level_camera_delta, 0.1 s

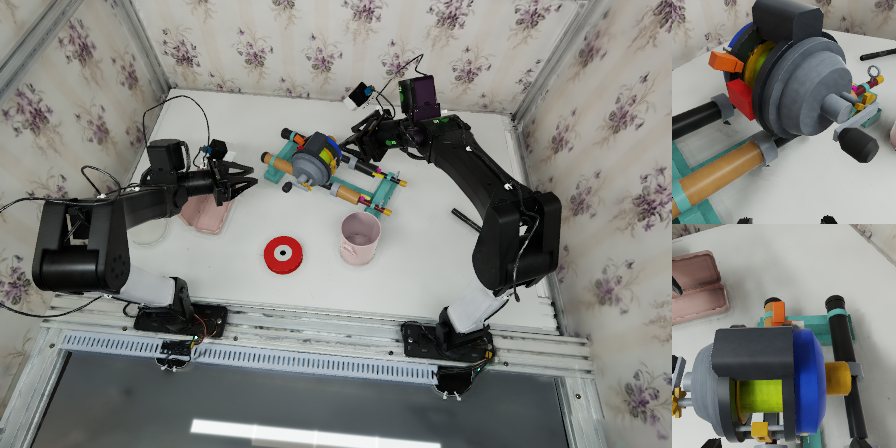R 46 603 567, -75 53 39, 49 4 87, 55. L -189 686 521, 90 25 37, 38 -1 -92, 29. Camera 839, 2 87 50, 100 -2 0

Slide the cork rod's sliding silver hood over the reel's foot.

R541585470462492476490 L500500500500500500499
